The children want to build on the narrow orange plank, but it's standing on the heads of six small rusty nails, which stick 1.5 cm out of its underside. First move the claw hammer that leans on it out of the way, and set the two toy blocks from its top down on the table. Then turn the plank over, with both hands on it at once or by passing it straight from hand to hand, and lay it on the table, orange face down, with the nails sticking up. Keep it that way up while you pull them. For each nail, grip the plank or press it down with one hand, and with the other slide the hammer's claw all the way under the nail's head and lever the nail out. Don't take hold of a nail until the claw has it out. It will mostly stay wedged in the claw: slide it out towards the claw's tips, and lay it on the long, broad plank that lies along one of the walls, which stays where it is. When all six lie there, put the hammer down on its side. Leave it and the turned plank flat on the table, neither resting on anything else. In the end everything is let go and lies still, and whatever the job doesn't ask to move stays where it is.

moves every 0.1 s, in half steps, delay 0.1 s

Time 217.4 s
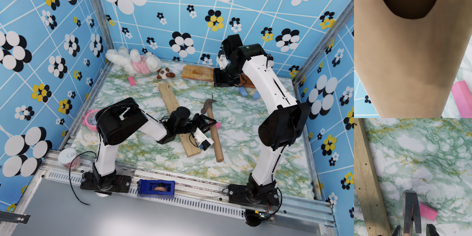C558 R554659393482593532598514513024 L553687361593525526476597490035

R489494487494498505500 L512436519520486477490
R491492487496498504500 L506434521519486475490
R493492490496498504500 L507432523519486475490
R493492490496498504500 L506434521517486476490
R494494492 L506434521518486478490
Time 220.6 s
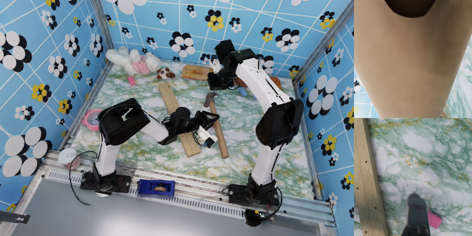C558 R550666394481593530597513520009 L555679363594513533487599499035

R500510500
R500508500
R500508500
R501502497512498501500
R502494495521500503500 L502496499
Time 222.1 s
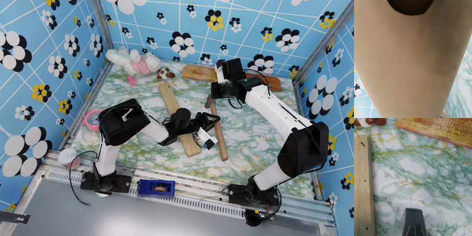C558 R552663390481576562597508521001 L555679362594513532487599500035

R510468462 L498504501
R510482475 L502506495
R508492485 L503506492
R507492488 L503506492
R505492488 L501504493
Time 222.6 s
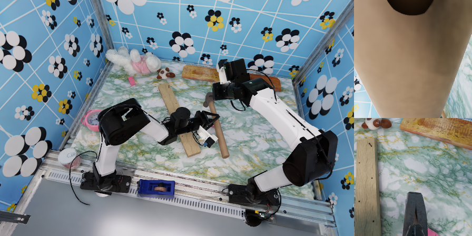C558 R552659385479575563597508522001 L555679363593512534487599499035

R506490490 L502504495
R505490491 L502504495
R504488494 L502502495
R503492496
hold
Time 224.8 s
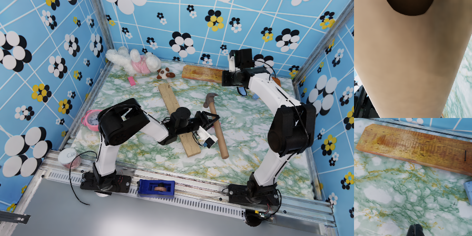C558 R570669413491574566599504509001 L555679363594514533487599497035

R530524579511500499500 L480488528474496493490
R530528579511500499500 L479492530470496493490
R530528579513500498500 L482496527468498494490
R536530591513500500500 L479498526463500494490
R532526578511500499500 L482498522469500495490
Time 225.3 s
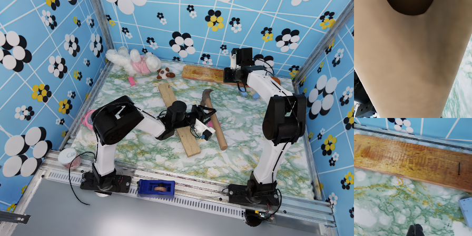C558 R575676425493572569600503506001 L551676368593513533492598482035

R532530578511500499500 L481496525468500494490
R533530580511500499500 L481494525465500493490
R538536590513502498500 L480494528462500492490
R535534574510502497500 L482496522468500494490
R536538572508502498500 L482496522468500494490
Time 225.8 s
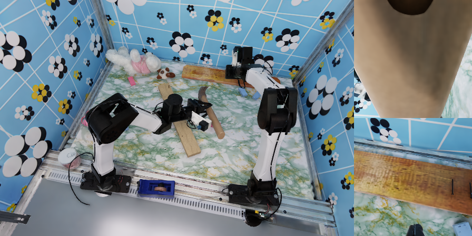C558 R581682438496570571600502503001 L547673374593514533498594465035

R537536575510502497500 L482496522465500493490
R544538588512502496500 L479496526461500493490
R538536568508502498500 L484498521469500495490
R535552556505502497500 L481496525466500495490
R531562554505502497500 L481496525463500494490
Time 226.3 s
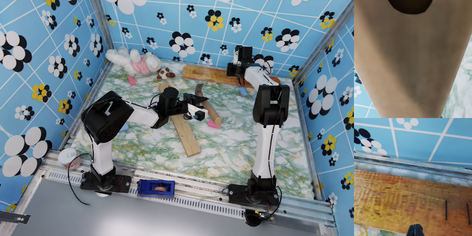C558 R587689450499568573600502500001 L543671379593515532504587450035

R531572558507500496500 L478494527461500493490
R528578548507500496500 L471490537453498490490
R525576532 L465488542445498489490
R520558523505500497500 L462486545440500487490
R516546519508498498500 L462486545437500486490
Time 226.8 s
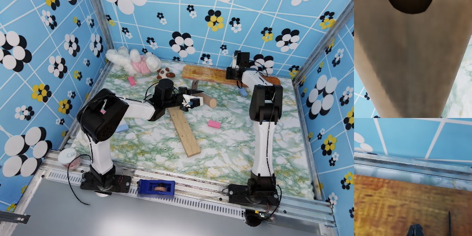C558 R590701456500568573600501499001 L538667387594515532511573432035

R514538515 L464490540436500487490
R514536511 L465492537434502488490
R514536506499500498517 L466496535431502487490
R513536505499500498518 L464498536431502487490
R515508504499500498513 L466504535432502489490
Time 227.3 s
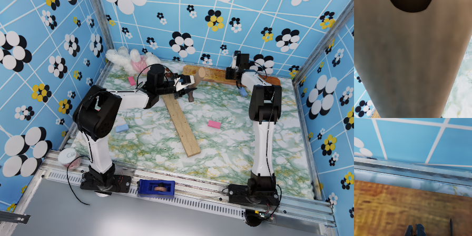C558 R590702457500565576600501499010 L530660397594515531521547414035

R514478502 L468512534433502491490
R513466503 L478524524443504493490
R489466483497496499500 L479538526441504494490
R466466463499492498500 L478550529437504495490
R460472455499492498500 L480558528441504498490
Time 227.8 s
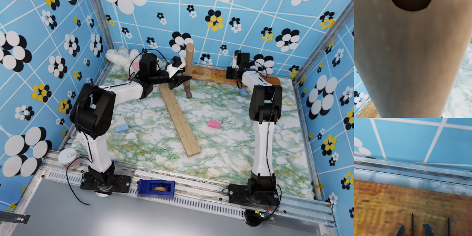C558 R590702456501567574600501498017 L524652404595512529526522406035

R447460452502490499500 L478568533441502498490
R433448460508488498500 L478576533441502498490
R430448452509488500500 L480578532438502497490
R430448450511490499540 L479578535438502497490
R433450451509490500540 L477574534440502496490
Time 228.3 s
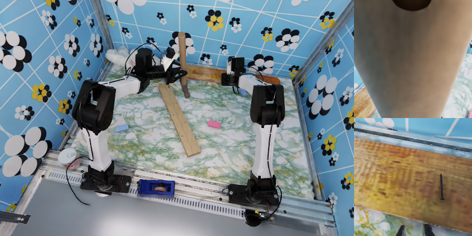C558 R579702443496572569600501505026 L519653410595513527527499404035

R436452451509492500540 L477572534439502494490
R454456471509496500533 L485568523449502496490
R455460467509496500524 L484570521447502497490
R452462461507496501508 L485572523447504497490
R443466448505494502500 L481572529445504496490
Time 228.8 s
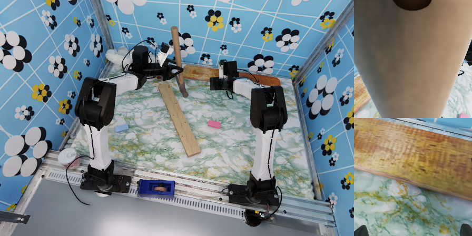C558 R568700433493572569599499511089 L515655416596512526529479407035

R451462464508496503500 L481572525450502498490
R449460465508496503500 L478576524447502497490
R450462462508496503500 L478576524445502496490
R444466450505496502500 L478576529442504495490
R455468462505496502500 L482574522447504497490
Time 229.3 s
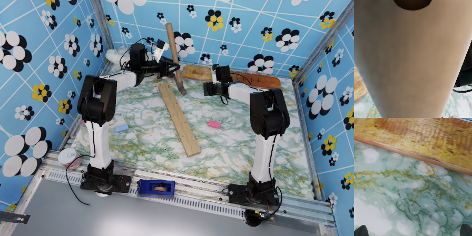C558 R558698423490573567599499516089 L512656421596512525528462412035

R452466461506496504500 L479576521445502498490
R452470457504496503500 L479578521443502497490
R444472445504496503500 L478578524439504494490
R455472460 L481578521446504495490
R454476456501496502500 L478582520445502496490
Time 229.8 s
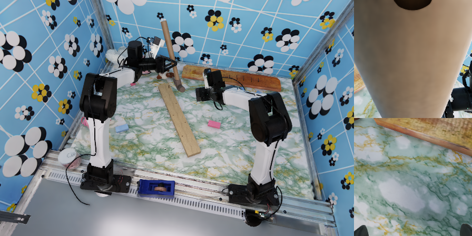C558 R546696413486574566598499522089 L508657427596511525527447419035

R455480453501498502500 L478582522442502495490
R448484441500496500500 L477580525438504493490
R459486449 L481576521446504495490
R457488450498496501500 L482602513449504496490
R457490450498498501500 L485628510453504499490
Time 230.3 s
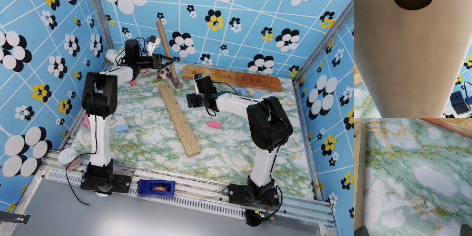C558 R535695403482574565596500528089 L504660432596510524525433430035

R450494440498498501500 L489648510454504498490
R462492450 L490636507459504498490
R459494449498498501500 L491608500464504500490
R460494451498498501500 L492576493471504501490
R453498441498498501500 L493558490478506500490
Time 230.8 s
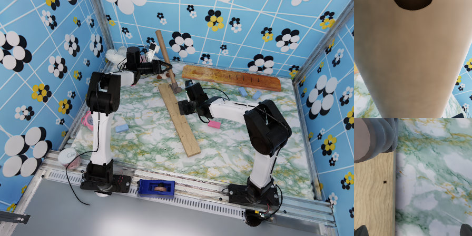C558 R525696393479575563595500532089 L503672434596512524524425439035

R463496452 L495558489478506500490
R465510452498498501500 L495560489478506500490
R471520459498500501500 L495560489476506501490
R468528458500500500500 L496560491479504502490
R473518473 L495554494481502503490
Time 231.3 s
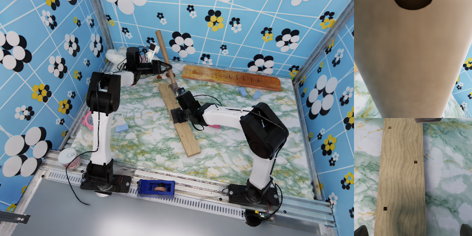C558 R516699383477577560593501536089 L503673434597511522523424439035

R484526490 L496540493483500502490
R500538504 L498522492489500501490
R504548504 L501508493
R506548504 L502502495
R503536505 L501498497
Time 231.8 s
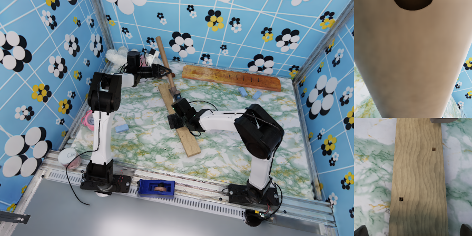C558 R513704380475576560593501537089 L502679433597514521523419446035

R502528508 L501498497
R501526506 L501496497
R503528505 L501496497
R503530505 L501496497
R504528504 L502494499
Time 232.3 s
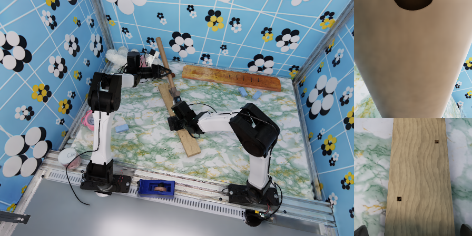C558 R513708380475576560593501537089 L502680433597514521523419446035

R504522503 L502494499
R505516502 L502492499
R504512503 L502492499
R505512502 L500492500
R505514502 L502494499
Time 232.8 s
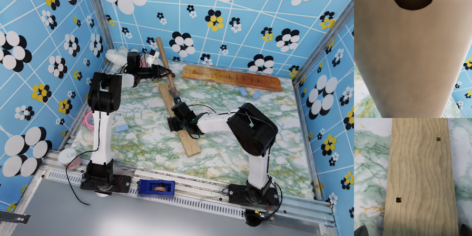C558 R512710380475576560593501537089 L502680433597514521523419446035

R507514501 L502492499
R505512502 L500494500
R504508500 L500494500
L500494500
L500494500
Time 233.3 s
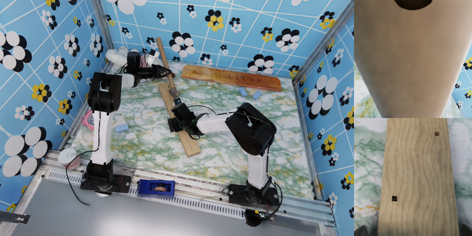C558 R513711380476576561593501536089 L502680433597514521523419446035

L500494500
L500494500
L500494500
R500500500497500499463 L500500504
R500500500497500499463 L498508510501502502490
R500500500497500499480 L498508510
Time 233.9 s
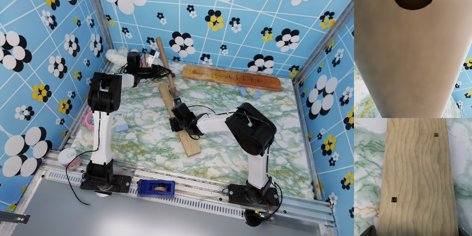C558 R513711381476576561593501536069 L502680433597514521523419446035

R499500498497498499488 L496510515
R499500498497498499488 L495512521
R499500498497498499488 L494516523
L488522526
L487530529
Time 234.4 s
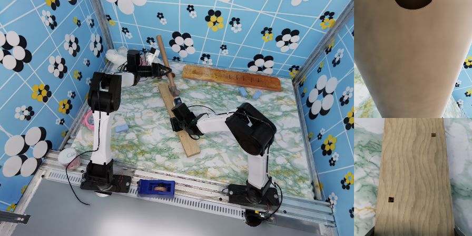C558 R513711381476576561593500535065 L502678434597513520522420444035

L486536529494500501490
L487536524492500502490
L491534518493500504490
L495530512495500503490
L496528511
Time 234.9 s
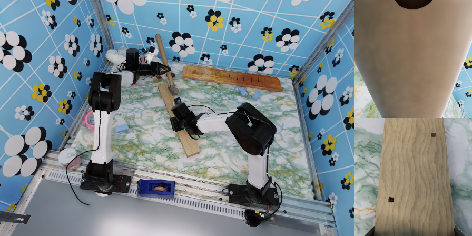C558 R513711381477576561593500535065 L501678436597513519522420444035

L496526511
L496526511
L496526511
L495520507
L496510504
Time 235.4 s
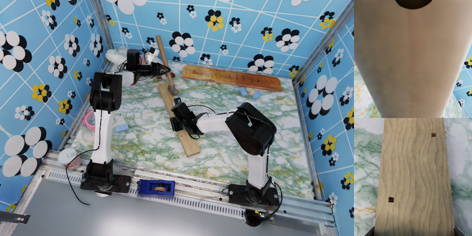C558 R513711381477576561593500535065 L501681437597514519522420445035

hold
L501494502
L502496499
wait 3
L501512497498500501490
L501528497
L496534502496502500490
L495538507494502501490
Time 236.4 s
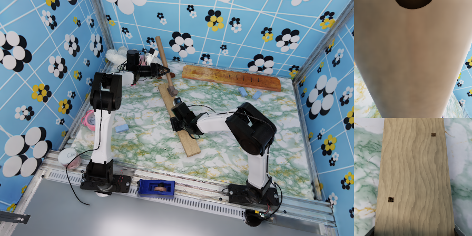C558 R513711381477576560593500536065 L500682438597515519523419445035

L492538515492500502490
L487540522490498503490
L483538529488496504490
L478532533488494504490
L478524537491494504490
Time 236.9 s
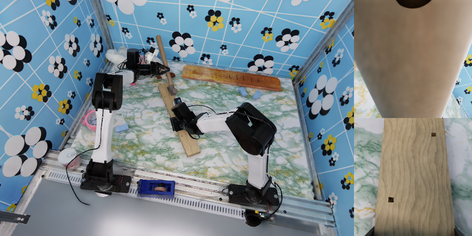C558 R513711381477576560593500536065 L500682440598513516520419445035

L481514538496494504490
L483510533497494504490
L486504527499494503490
L492502524512494505490
L489498528526492507490
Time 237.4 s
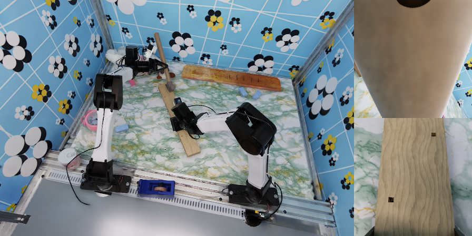C558 R513711381477576560594500535065 L498683446598514517521418447035

L494492514537492511490
L497486504546490515490
L499482494552486519490
L502478486557484521490
L504478485558484523490
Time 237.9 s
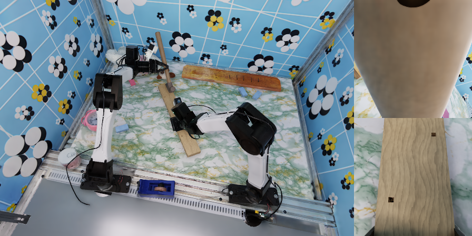C558 R513711381477576560594500535065 L498681444598514515520423439035

L504478485557486521490
L505478482557486521490
L505478479560486522490
L507478479560486522490
L506478477560488522490
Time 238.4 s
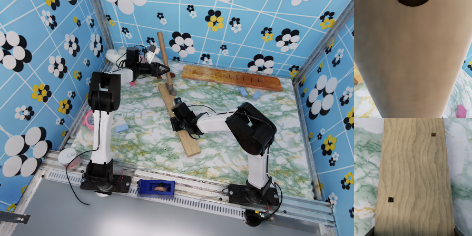C558 R513711381477576560594500535065 L500678437596518522528443423035

L507480479560488522490
L506480477560488522490
L506482477560488522490
L506482477560488522490
L507484479560486522490
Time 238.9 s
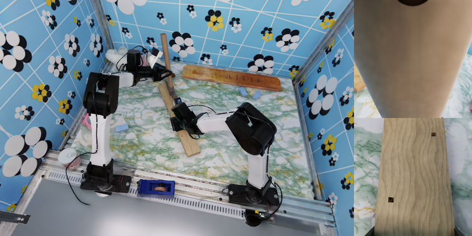C558 R513711381477576560593500535065 L503675429595519526532466412035

L505486479557484521490
L504488480557484521490
L503490483554484520490
L501490484553484521490
L502490481549486518490
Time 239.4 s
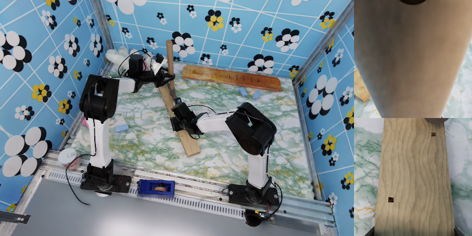C558 R513711381477576560593500535065 L506674423593520532534494406035

L504490471538488514490
L505492466529492513490
L501484475520492508490
L499478485512492505490
R500500500501500502521 L496470493509492505490
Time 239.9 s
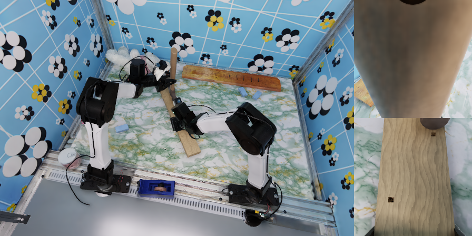C558 R513711381477576560593500535065 L508674417591520536534512407035

R500500500501500502521 L496464496506492504490
R499488503503500501516 L496454496508492503490
R499474507505502502500 L498446496509492500490
R497442508506504504500 L500410491519494502490
R496410511507504505500 L501376484528498502490
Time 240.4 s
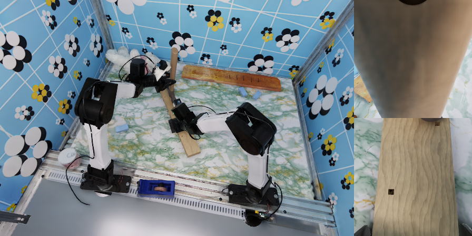C558 R514713379477579557593500537085 L507674416590524537535510407035

R501382515507504505500 L504378471541502506490
R503364523509504509500 L509392464555504508490
R504390521509504509500 L507424470548502507490
R532418520504506507500 L506456468546502511490
R559438520497508504500 L502480463544502512490
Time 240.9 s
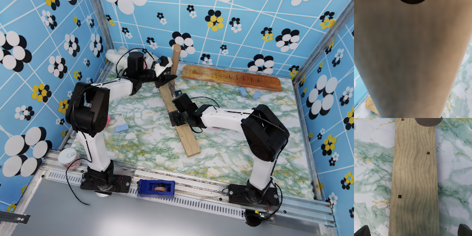C558 R514698379476578558593501538085 L508660412591521537531527409035

R558444523497508504500 L498484470541500511490
R561434523501506506500 L501472466547500510490
R559430524502504508500 L503456465556502510490
R549434523502504508500 L502450468555500506490
R554434524502504508500 L503448465557502507490
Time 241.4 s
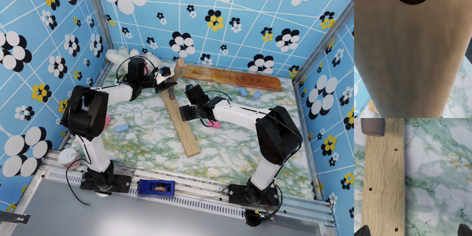C558 R528692382480582553594502533085 L509663405591523535522544413035

R556432523502502508500 L504452462560502508490
R545438523504502507500 L501458470553500507490
R550432524504504507460 L502462468555502508490
R554428524502502508460 L501460466558502509490
R544438521504502507460 L500462473550500506490
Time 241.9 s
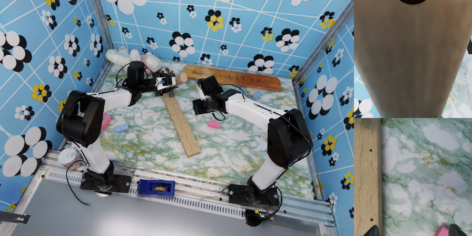C558 R540686384480585549595504530056 L510661398591521534514564424035

R554434523504504507478 L502462468553500507490
R554434520504502507487 L505460464557502507490
R540440518505500506500 L501464470549500505490
R551434522505502506500 L514472464553500507490
R555432522503502505500 L527478460557500507490
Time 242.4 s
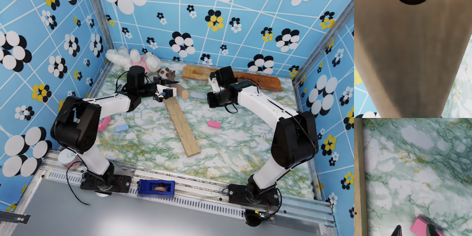C558 R552681387481587546596507527024 L512660391592520533504579439035

R541440520505500506500 L522478467549498505490
R546440520504502504500 L533486468546498504490
R542448513500500504500 L542488472545496500490
R541446515 L540488478544492498490
R537446520500504504500 L552498474542494499490
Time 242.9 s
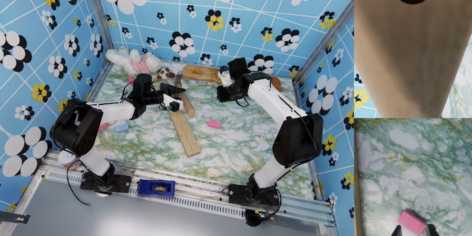C558 R561673389480588543596509525024 L519663382593520531495590456035

R523458515495504503500 L556508479539492498490
R512464512493504504500 L552514488535490498490
R500468509490506503500 L552522488533488499490
R489470505488508504500 L553522485532488497490
R481470507488508504500 L552512488534488497490
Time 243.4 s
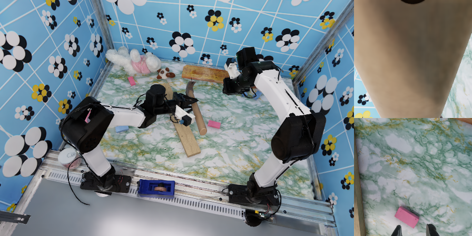C558 R565666391480590540597511523024 L532669374594520528489595469035

R471472505489510505500 L555510484535488494490
R460476500489510505500 L557506485535488494490
R455478500489510505500 L556502488536488491490
R467482501491510504500 L539486498530488489490
R477486503493512504500 L535472507531486487490
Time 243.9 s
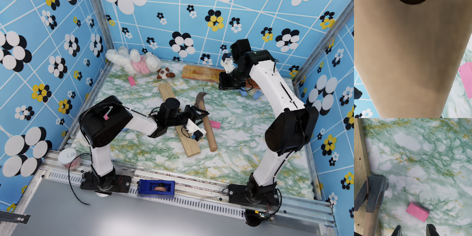C558 R559661391479592533597515520024 L544680365593524527481596480035

R483488502495512503500 L533456513531486482490
R480488505496510502500 L537450515532486480490
R481486507498508501500 L535452512529488481490
R485488510500508500500 L529456508524490481490
R489488510500508500500 L523456511522490482490
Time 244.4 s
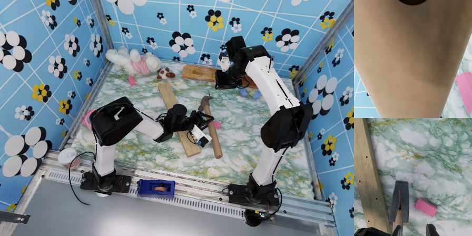C558 R555660390479593529597517517024 L550684362593524528479597488035

R489490510502508499500 L520456513522488480490
R490490512503506501500 L521454514522488480490
R490490512503506501500 L520454513520488481490
R491490513503506501500 L521452512520488481490
R491490513504506500500 L516450514519488479490
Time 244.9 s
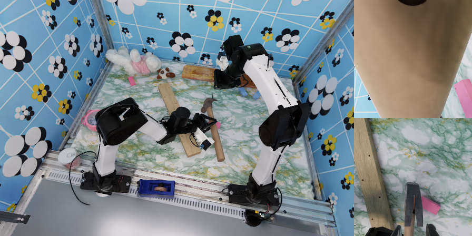C558 R554660390479594527597517516024 L553686361593524528478597491035

R493492512504506500500 L511448517517488480490
R495492512504506500500 L507448519516488479490
R498492514504506500500 L505448520514488479490
R496492515506506499500 L505446520514488479490
R497492513504504500500 L505448520514488479490
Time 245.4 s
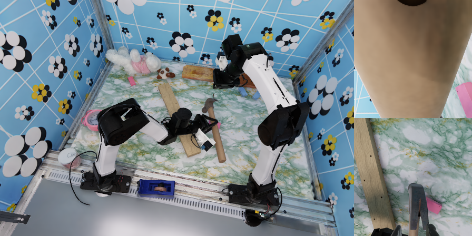C558 R553659390479594527597518514024 L554686361593523529478597493035

R498496510 L504450518514490479490
R500496509 L504454513512494483490
R500498504 L504462507509496487490
L504470503508498489490
L502478499505500493490
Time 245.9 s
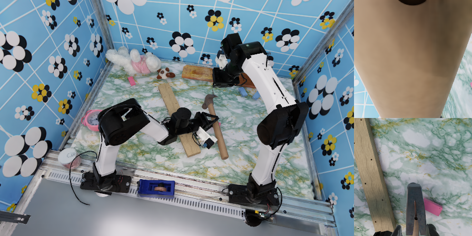C558 R553658391480594528598517513024 L555682363593517534484599497035

L502486499
L499494498
hold
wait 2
R495520507503492496500
R488542512505482493500
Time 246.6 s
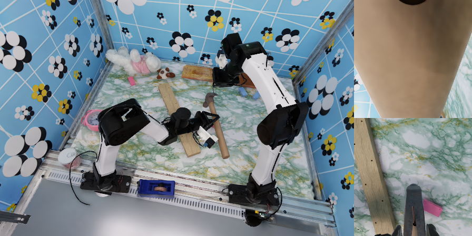C558 R553658391479593529598518513024 L555680363593514535486599499035

R487552513505482491500
R487556511503484492500
R490540512502490495500
R494534510503494496500
R496526506501496497476
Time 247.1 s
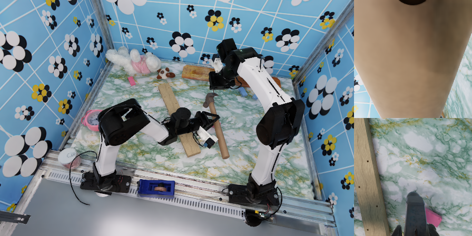C558 R551665394480593530597514520024 L555680363593514534486599499035

R497522499499496498476
R499514498499496498491
R498512496
R498512496
R498512496
